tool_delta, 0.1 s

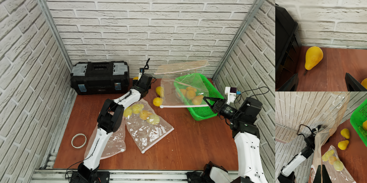R 350 590 430, -61 18 77, 49 85 18, 1. L 32 770 719, -6 48 88, 100 0 7, 80. Camera 895, 1 78 63, 100 -1 0

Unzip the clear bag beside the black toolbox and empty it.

R500500500500500500499 L489493515507499498501
